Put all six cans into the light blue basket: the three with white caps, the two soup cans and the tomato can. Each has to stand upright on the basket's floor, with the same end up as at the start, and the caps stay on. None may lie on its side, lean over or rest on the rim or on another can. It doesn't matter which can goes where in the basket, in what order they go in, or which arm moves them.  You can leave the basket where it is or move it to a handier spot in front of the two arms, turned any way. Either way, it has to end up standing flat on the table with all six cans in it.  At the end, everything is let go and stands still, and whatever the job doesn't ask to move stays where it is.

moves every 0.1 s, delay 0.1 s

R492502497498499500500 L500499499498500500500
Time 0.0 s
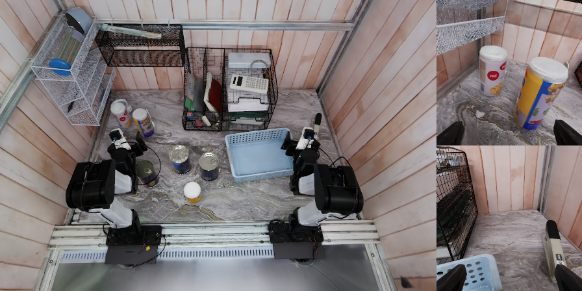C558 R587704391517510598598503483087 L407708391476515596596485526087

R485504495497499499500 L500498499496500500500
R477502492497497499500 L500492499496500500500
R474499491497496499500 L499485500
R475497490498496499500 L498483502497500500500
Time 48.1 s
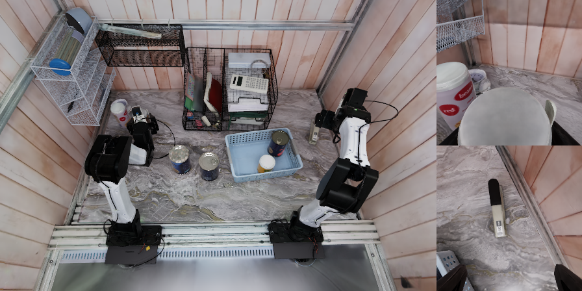C558 R616691391523583550591499459086 L416710419469517594595501531069

L501501500500500500485
L500501500500500500485
L500501500500500500485
L500482502505499500490
L500463503511499500490
L505447502511499499490
L509431501511500499490
L520420496512501499490
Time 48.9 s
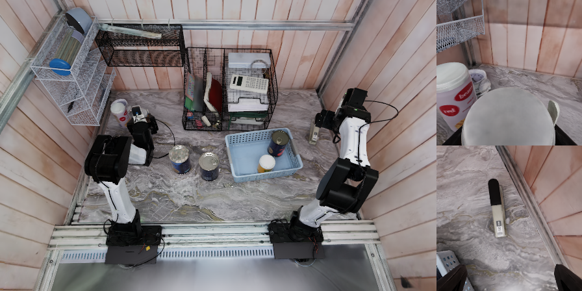C558 R616691391523583550591499459086 L416709419469518593595502531067

L519424498514501499490
L526425495515503498490
L529437492513503498490
L533441488512504497490
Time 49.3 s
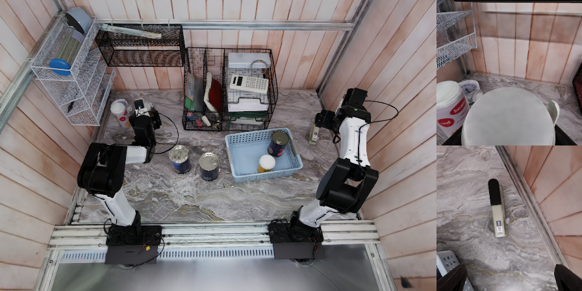C558 R616691391523583550591499459086 L422698418473516595596502527067

L531442489513503497490
L532443489514503496490
L532445488514503495490
L528447489514502495490
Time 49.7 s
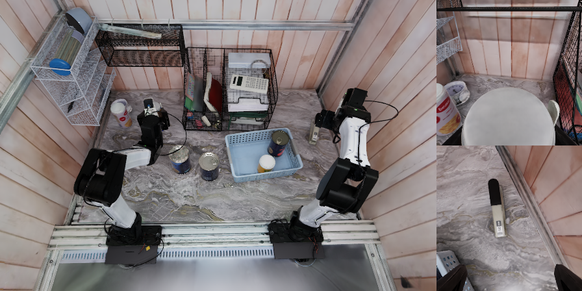C558 R616691391523583550591499459086 L435694414480518596598503519067

L532446488515503494490
L533446487515502493490
L529447489515501493490
L531448488514502492490
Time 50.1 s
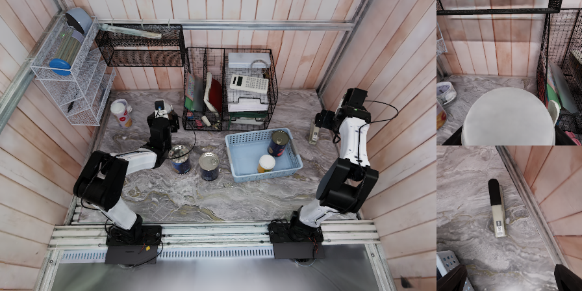C558 R616691391523583550591499459086 L445692411486518597599504513067

L532447488514502491490
L527447489514501491490
L531446489515502490490
L532446489514502490490
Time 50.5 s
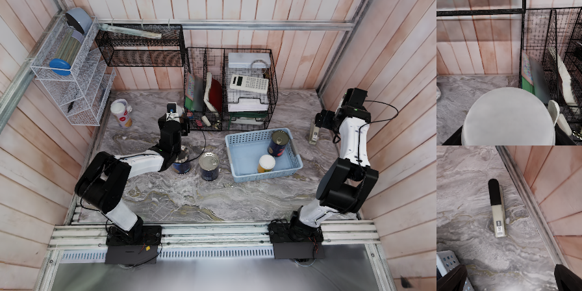C558 R616691391523583550591499459086 L459691407494519598600505505067

L528448490514501490490
L532449489513502489490
L533452489512502489490
L529455490511502490490
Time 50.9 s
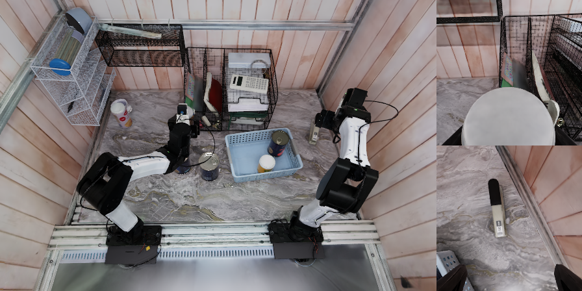C558 R616691391523583550591499459086 L470688403500517599600504499067

L532458490510502490490
L534462490509503490490
L530465492508502491490
L534465491508503491490
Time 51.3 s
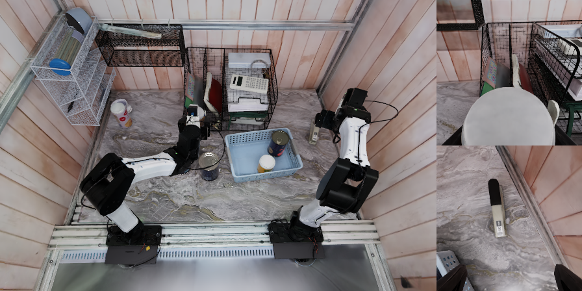C558 R616691391523583550591499459086 L482685399507515599600503493067

L535464490507503490490
L531464491507502490490
L534463490507502490490
L535464490507502490490
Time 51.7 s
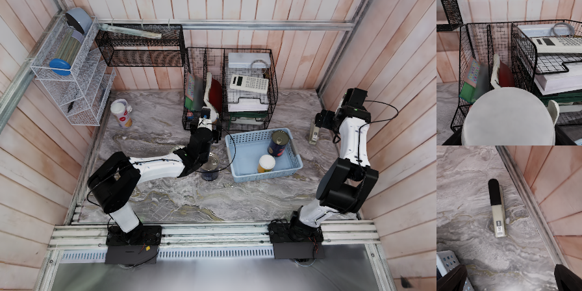C558 R616691391523583550591499459086 L494684396514516598599503485067

L530465491507502490490
L533465490507503490490
L534464489506503490490
L531463491506502489490
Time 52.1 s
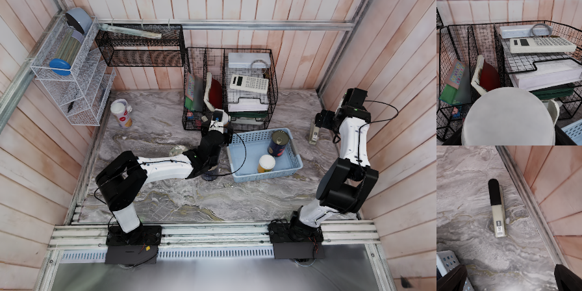C558 R616691391523583550591499459086 L506683392520516597598503479067

L534462489506503489490
L535462488506503489490
L531464491505503490490
L534464489505503490490
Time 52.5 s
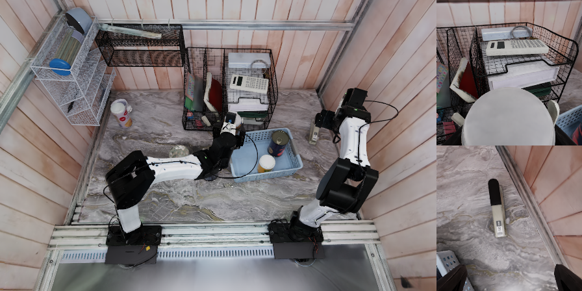C558 R616691391523583550591499459086 L518682389526516595596503473067

L535463488505504490490
L532463489505503489490
L535463488505504489490
L536462487504504489490
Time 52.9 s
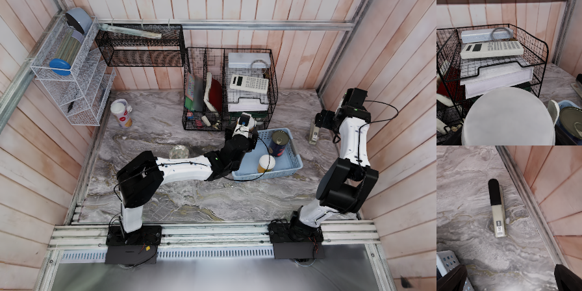C558 R616691391523583550591499459086 L529681385532516593594503467067

L532462490504504489490
L534462487504504490490
L536463486503505491490
L534463488503505491490
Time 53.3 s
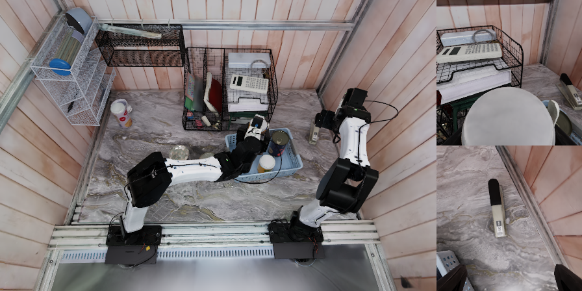C558 R616691391523583550591499459086 L541679382538516591592503462067

L536464486502506493490
L537464485501506495490
L533464487501505495490
L531464486501505496490
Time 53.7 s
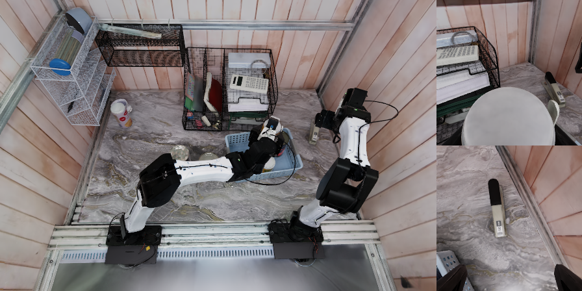C558 R616691391523583550591499459086 L553678379543518588589505456067

L527466486501505496490
L527465488501505496490
L526465488501505496490
L525464489501504495490
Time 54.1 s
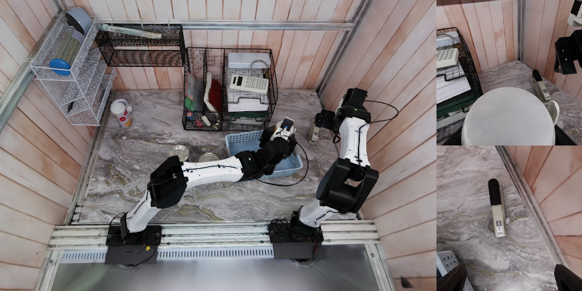C558 R616691391523583550591499459086 L563677376547522585586507450067

L523464488502504494490
L521462489503503492490
L519460490503502491490
L514460492503501490490
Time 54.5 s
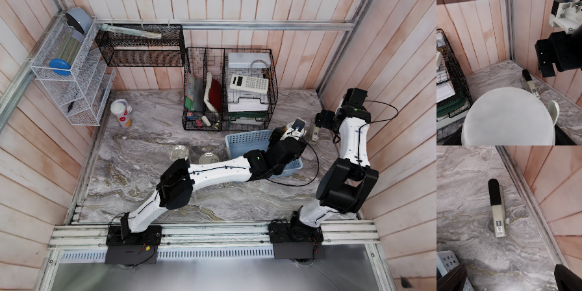C558 R616691391523583550591499459086 L570676373550524583584508447067

L507460494503501490490
L501462495503500490490
L499462497504499490490
L499461497504499489490
